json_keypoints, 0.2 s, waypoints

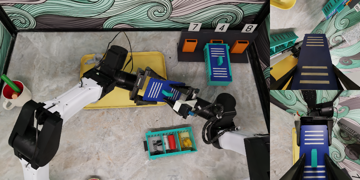R 335 -121 173, 48 87 -5, 68 -34 66, 49. L 338 -81 188, -20 -94 -26, 69 -32 64, 84. Camera 3 2 901, 43 -1 -90, 0 -100 0
{"right": {"points": [277.2, -226.0, 179.0, 311.8, -109.3, 150.6, 358.6, -132.7, 196.0]}, "left": {"points": [361.6, 32.3, 219.8, 373.8, -97.8, 221.8, 301.9, -64.4, 155.2]}}

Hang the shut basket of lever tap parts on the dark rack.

{"right": {"points": [277.1, -225.9, 179.1, 313.0, -109.9, 152.1, 357.2, -132.0, 194.9]}, "left": {"points": [361.7, 32.2, 219.9, 359.7, -91.3, 208.7, 316.1, -71.0, 168.4]}}
